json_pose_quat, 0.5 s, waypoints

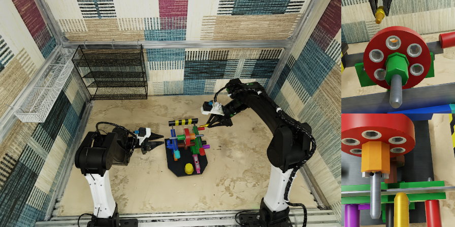R 365 -117 197, -4 65 -76, 100 4 -2, 15. L 326 106 142, 7 -100 0, -98 -7 -16, 26. Camera -147 70 872, 65 -2 -76, -4 -100 -1
{"right": {"position": [0.365, -0.117, 0.197], "rotation": [0.254, -0.654, -0.674, -0.234], "gripper": 0.015}, "left": {"position": [0.326, 0.106, 0.142], "rotation": [0.440, 0.476, -0.522, 0.554], "gripper": 0.026}}

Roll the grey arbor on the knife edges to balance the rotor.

{"right": {"position": [0.343, -0.087, 0.180], "rotation": [0.285, -0.629, -0.678, -0.252], "gripper": 0.000}, "left": {"position": [0.326, 0.106, 0.145], "rotation": [0.435, 0.473, -0.524, 0.560]}}
